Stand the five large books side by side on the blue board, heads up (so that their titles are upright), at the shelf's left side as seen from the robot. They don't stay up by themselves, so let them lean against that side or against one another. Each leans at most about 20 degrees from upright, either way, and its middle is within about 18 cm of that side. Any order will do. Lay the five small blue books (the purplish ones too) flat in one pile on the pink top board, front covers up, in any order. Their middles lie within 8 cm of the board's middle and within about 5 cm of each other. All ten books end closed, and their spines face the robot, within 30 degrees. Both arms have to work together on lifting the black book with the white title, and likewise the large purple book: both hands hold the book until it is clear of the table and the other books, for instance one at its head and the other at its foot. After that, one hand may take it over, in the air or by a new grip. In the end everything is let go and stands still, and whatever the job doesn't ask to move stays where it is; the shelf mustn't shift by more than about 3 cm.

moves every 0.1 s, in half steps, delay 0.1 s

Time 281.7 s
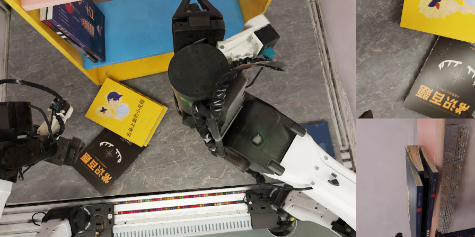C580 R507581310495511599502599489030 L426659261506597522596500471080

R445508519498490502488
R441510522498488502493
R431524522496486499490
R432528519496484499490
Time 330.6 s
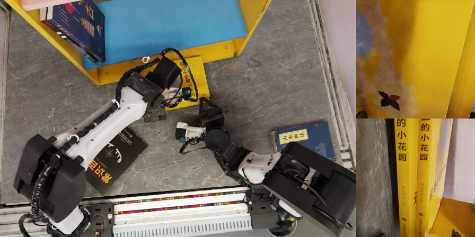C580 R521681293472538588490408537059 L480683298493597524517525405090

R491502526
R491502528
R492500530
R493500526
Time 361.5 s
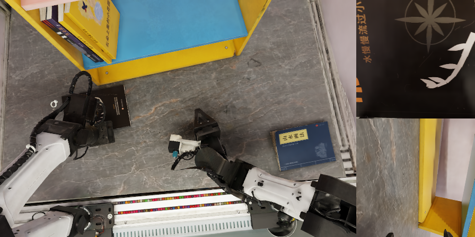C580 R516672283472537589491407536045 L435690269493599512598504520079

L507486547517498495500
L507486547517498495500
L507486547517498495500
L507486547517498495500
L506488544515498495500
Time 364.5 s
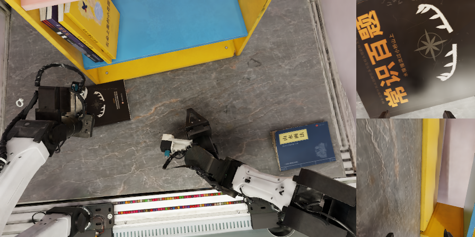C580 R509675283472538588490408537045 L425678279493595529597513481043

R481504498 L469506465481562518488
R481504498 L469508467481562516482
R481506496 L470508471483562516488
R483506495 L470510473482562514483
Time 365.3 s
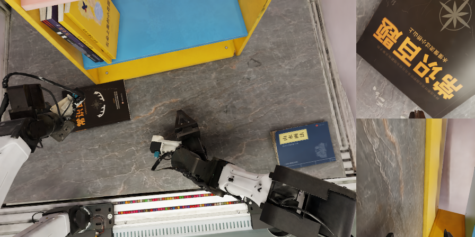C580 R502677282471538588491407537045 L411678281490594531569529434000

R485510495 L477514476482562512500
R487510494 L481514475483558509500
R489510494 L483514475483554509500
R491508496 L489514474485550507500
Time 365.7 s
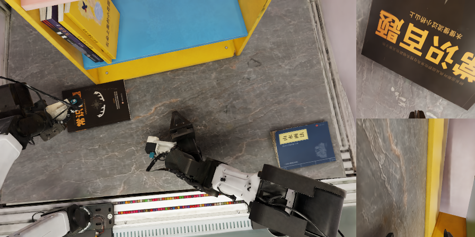C580 R498678282471538588491407537045 L405678283489594533547534418000

R493508495 L493514475485548505500
R493508495 L495516474484544503500
R495510495 L497516474484540503500
R499508494 L506526470485530499500
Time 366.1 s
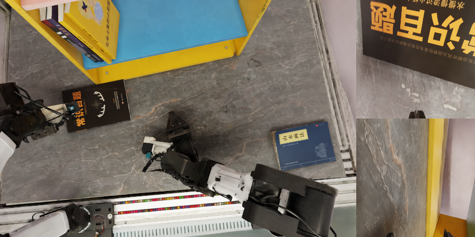C580 R496679282471537588492407536045 L400679284489593534527536411000

R505508495501504496500 L514532469485520495500
R506504497 L522538467486512491500
R506504497 L525542461484506489500
R507504497501502494500 L526544456482504489500
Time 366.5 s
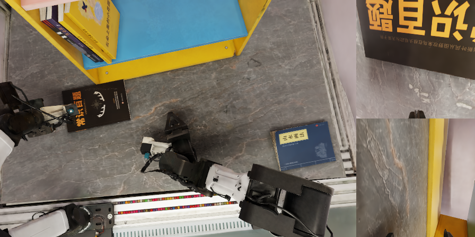C580 R495679282471537588493407536045 L399680286489592536520538410000

R507506497501502494500 L526544454481502487500
R507506497 L526546454481502487500
R506504497 L525544452481500487500
R504504499 L525538452481500487500
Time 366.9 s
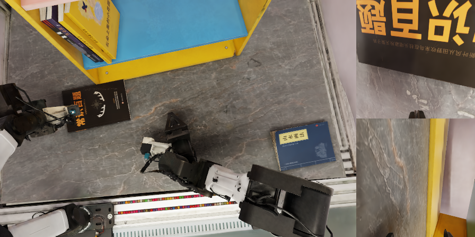C580 R496679281472537589492407536045 L399683286489592537519538409000

R504504499 L526530454481500487500
L526528454481500487500
L525528452481500487500
L525526452481500487500
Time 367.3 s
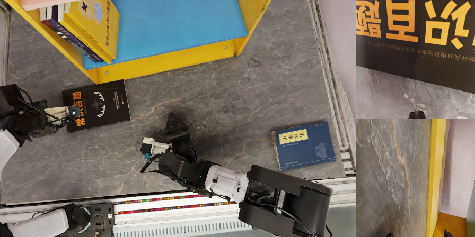C580 R496680281473537589491407536045 L399684285489593536519538409000

L521520459484500491500
L515510473488500492500
L509504482491500496500
L504500489
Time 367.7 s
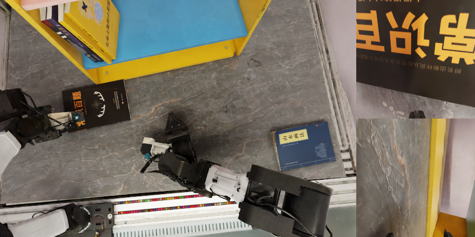C580 R496680281473537589491407536045 L402687281493595530520531407000

L501498496
L498496502
L497496505
L497496507
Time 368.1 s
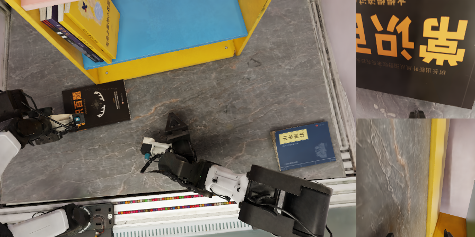C580 R496680281473537589491407536045 L402688279494596528520528406000

L497496507
L497496507
L497496507
L497496507
L497496507
L497496507
L497496505
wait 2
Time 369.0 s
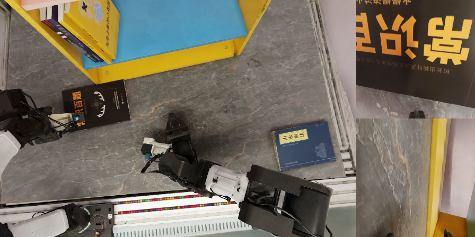C580 R496680281473537589491407536045 L402687280494596528520529406000

hold
L498506500
L500512500
L504516501
L509520496
L519522494
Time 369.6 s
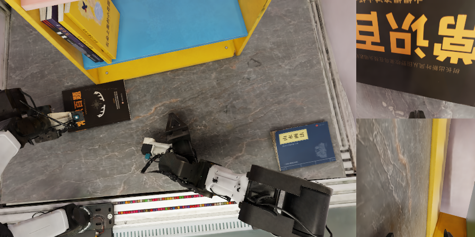C580 R496680281473537589491407536045 L401687281493595531520531407000

L525520491
L533520492
L535520489494498499500
L545520491494498499500
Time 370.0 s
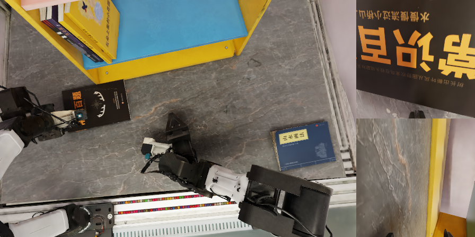C580 R496680281473537589491407536045 L405687283494595532520532407000

L554518494494498499500
L562516496494498499500
L579516499495502495500
L587518497494502491500
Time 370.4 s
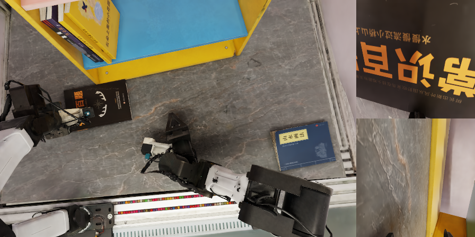C580 R496680281473537589491407536045 L410687284489594531520533408000

L580520495492500491500
L566520493493494495500
L562518494491494498500
L562518496491496498500
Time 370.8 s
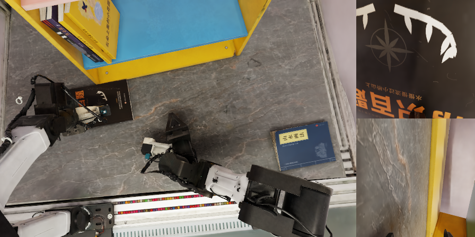C580 R496680281473537589491407536045 L422687286493594533519533408000

L562518496491496498500
L558518495491496498500
L551518492492496500500
L541518490492496500500
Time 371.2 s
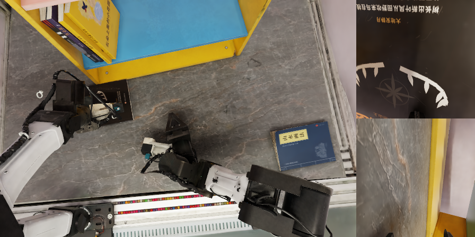C580 R496680281473537589491407536045 L432687289493594533519534408000

L526518487490496500500
L522518486490496500500
L520518486490498500500
L524518487492500500500
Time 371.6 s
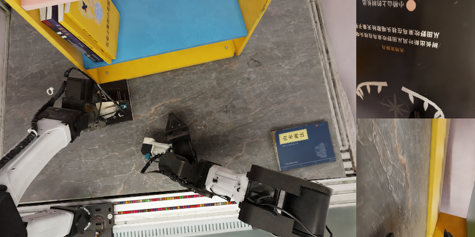C580 R496680281473537589491407536045 L436687290493594533521533408000

L524518487492500502500
L524518487492500502500
L524518487490502502500
L518518486490502500500
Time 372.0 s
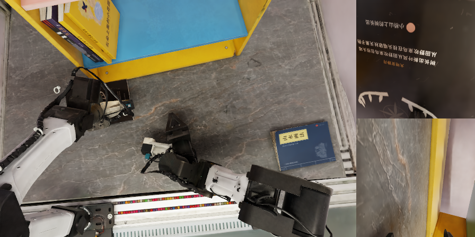C580 R496680281473537589491407536045 L438687290493594533521534408000

L513518485490502500500
L509518484492500500500
L507518484492502500500
L507518484492502500500
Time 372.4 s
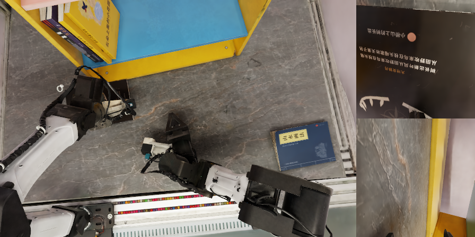C580 R496680281473537589491407536045 L439687291493594533522533408000

L507518484492502502500
L507518484492502502500
L507516484492502500500
L507516484491502498500
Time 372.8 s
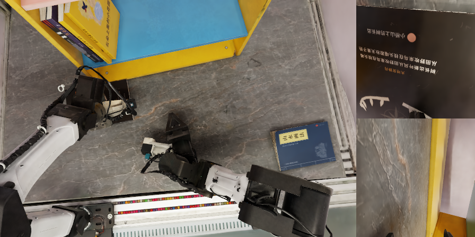C580 R496680281473537589491407536045 L439687291491594532521534408000

L507516484491502498500
L507516484491502498500
L507516484493502497500
L507516484493502497500
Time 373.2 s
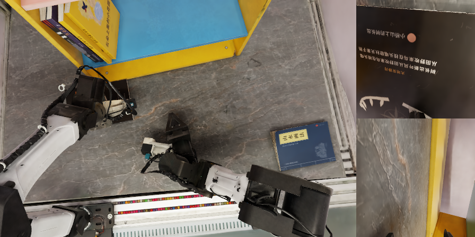C580 R496680281473537589491407536045 L439687291491594532521533408000

L507516484493502497500
L507498484493502497500
L507480484493502497500
L494466481493504497514
L479450484496502499514
L446450486494502491522
L420456487491502483512
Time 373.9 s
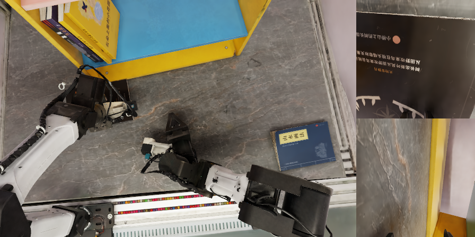C580 R496680281473537589491407536045 L439685287495597526521526406019

L422462495495504483506
L427468494494510479514
L431470491493514475514
L427472490493514473508
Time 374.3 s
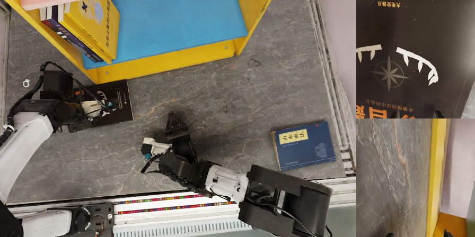C580 R496680281473537589491407536045 L427683286503598520526518405035

L420478487489514474512
L425486480484516470512
L439486479487518474507
L444490476489516474509
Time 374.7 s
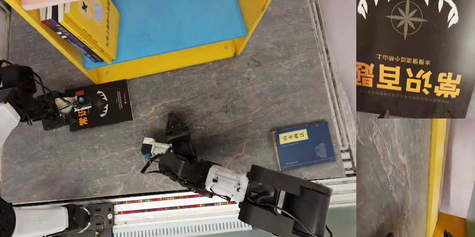C580 R496680281473537589491407536045 L411682286518598513528508404050

L456494474489516476509
L463496477490514480505
L478504480493512485500
L495508483498510490500
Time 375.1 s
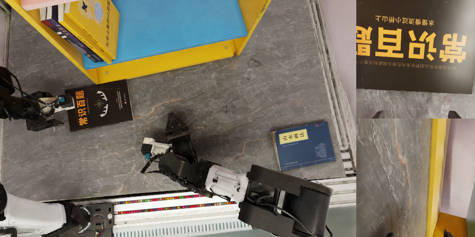C580 R496680281473537589491407536045 L404684284527596507524500403059

L501510485499506494500
L500508488
L500512488
L500514488
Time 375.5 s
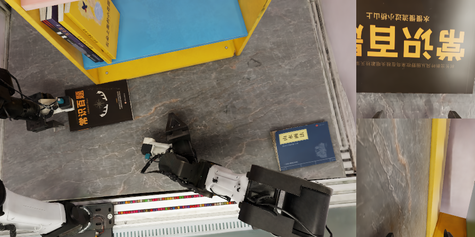C580 R496680281473537589491407536045 L405686284529595506522499402059

L500516490
L500510490
L500508492
L500508492
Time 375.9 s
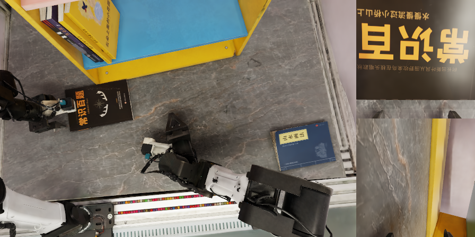C580 R496680281473537589491407536045 L405688284529595506522499402059

L500506492
L500502490
L502498489
L502498489
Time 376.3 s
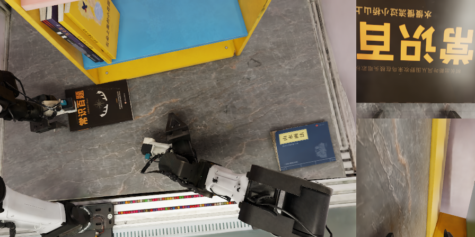C580 R496680281473537589491407536045 L405689284529595506522499402059

L502498489
L500496490
L500496492
L499494494
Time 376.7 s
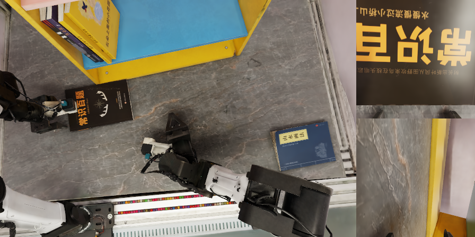C580 R496680281473537589491407536045 L405689283530595506522499402059

L499494494
L497494496
L499494496
L500494498
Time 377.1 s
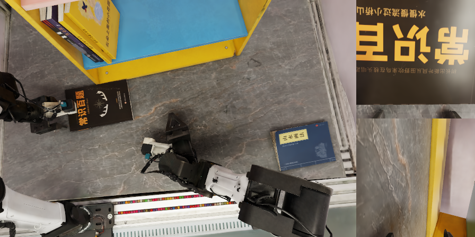C580 R496680281473537589491407536045 L405689283530595505521499402059

L500494498
L500494500
L500494500
L498496502
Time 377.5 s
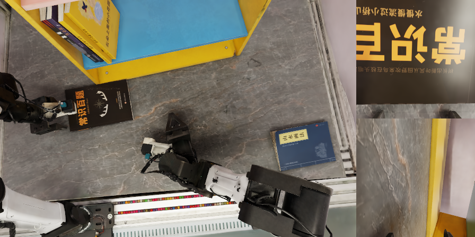C580 R496680281473537589491407536045 L405689282531595505521498402059

L498496502
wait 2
L506500501
L512500500
L522502500
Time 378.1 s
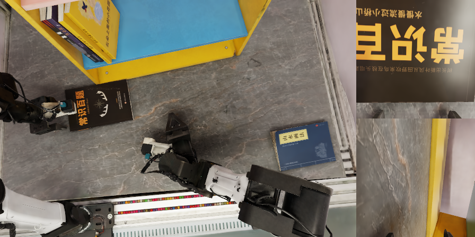C580 R496680281473537589491407536045 L406689282530595505521499402059

L529502503
L539502511
L546502518
L553500522
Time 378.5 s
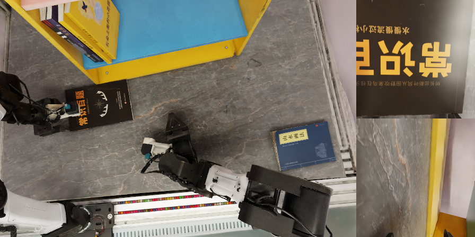C580 R496680281473537589491407536045 L409689281530595504521498402059

L561502523
L568502524504498501500
L570502525508498500500
L568500525510496500500
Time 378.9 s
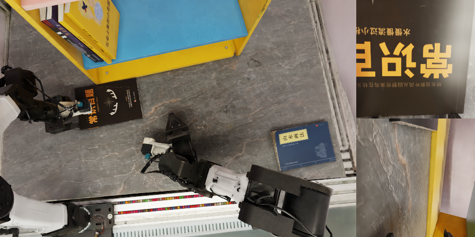C580 R496680281473537589491407536045 L420688283529595504519499402059

L566500526515496501500
L563498529519494502500
L561496529521496502500
L540496529519496502500
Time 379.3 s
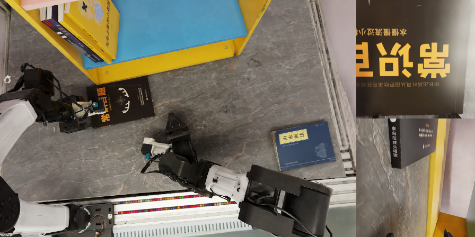C580 R496680281473537589491407536045 L428688284529595508519503402059

L535496532521496502500
L532496530523494504500
L534498528521496504500
L534500528521496504500
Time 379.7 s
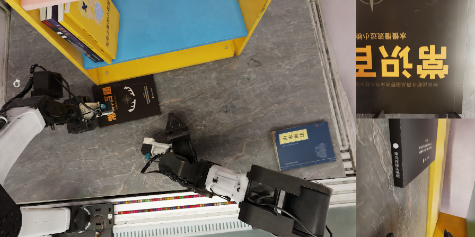C580 R496680281473537589491407536045 L435687284528595516520511403059

L526502530519496504500
L523506526517496505500
L523506526517498505500
L523508524515498503500
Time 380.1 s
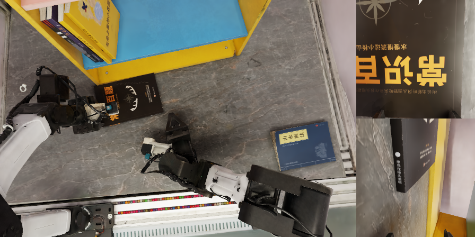C580 R496680281473537589491407536045 L437686285526594521520516403059

L525510526515498503500
L523512524511498502500
L519512523511498502500
L510512518506498501500
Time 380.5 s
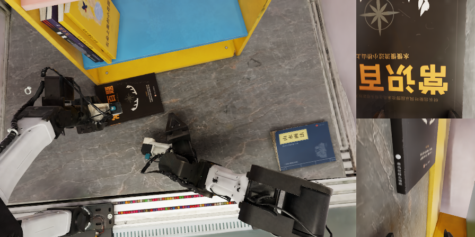C580 R496680281473537589491407536045 L440685286526593525520520404059

L505514517506498501500
L505514517506498501500
L507514517
L505512517
L505512515507500503500
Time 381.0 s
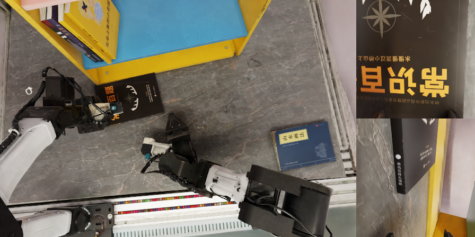C580 R496680281473537589491407536045 L440685286526593526521520404059

L505512515507500503500
L505512515507500503500
L505512515
L505514515
L505512515
L505512515
L505498515
L505480515
L509464502505500503511
L510446488505500503511
R484492493498502500500 L509446486507494513511
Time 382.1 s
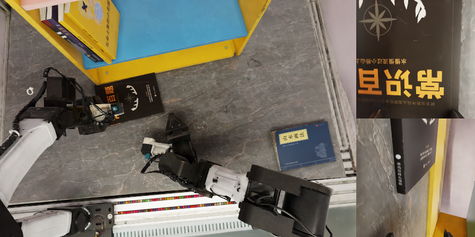C580 R496680281473537589491407536045 L441684285526593525520520404066

R471484485498504498500 L508456486507490523506
R467482488498506500500 L502480489504486532511
R473478495499506504500 L492494491501484535509
R490490502500508502500 L483498495501482536508
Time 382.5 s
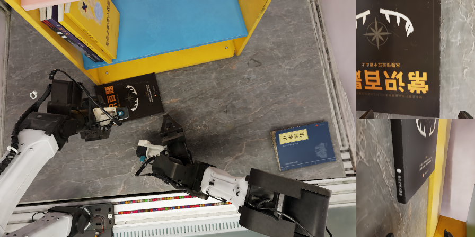C580 R491679279472539588491408538045 L445678281517595527518524405082

R496498503502506502500 L481498498503482536500
R485502499504504501500 L482492501507484535500
R476506492504500499500 L484490503508486533500
R476500492 L483502507509488525500
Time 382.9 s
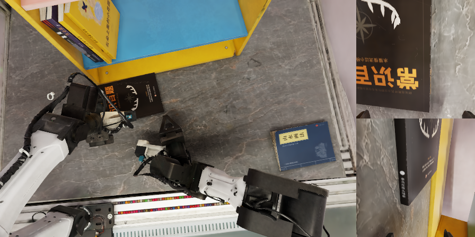C580 R491681279474540588489408538045 L445679279502597525518525405086

R481488498505500505500 L484516511509490517500
R486482503505502507500 L485524515508492511500
R489482504505504505500 L489528516508494509500
R491484504505504505500 L492526524509496506500
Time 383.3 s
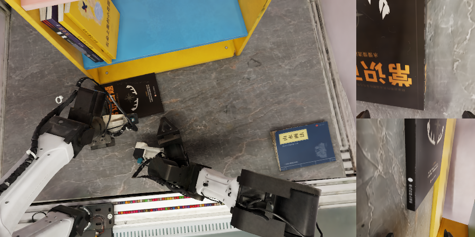C580 R490682278472540587489408538045 L443681277497597526519526405086

R491486504505504503500 L492526524509496506500
R492488502 L493522526507496507500
R496492499 L493518528507496505500
R498498500 L494514530507496505500
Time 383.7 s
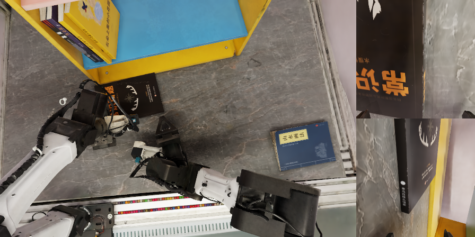C580 R489680278473538589491407536045 L443686278496597526519526405086

R500500500 L494510530509496504500
L492504534507498505500
L490500541507498505500
L486498545507498505500
